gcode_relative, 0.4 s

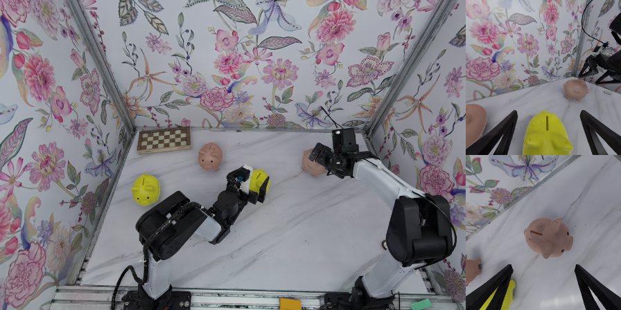R 454 -258 137, 63 4 -78, -38 -86 -35, 92. L 375 4 159, 86 -50 5, -50 -86 2, 93. Camera -136 62 884, 64 2 -77, 1 -100 -1

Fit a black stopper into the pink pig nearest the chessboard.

T1 G91 G1 X3.1 Y-7.9 Z0.6 A-3.7 B-7.9 C12.8 S93.6
T2 G91 G1 X-11.6 Y21.6 Z-10.4 A4.1 B13.9 C4.4 S93.6
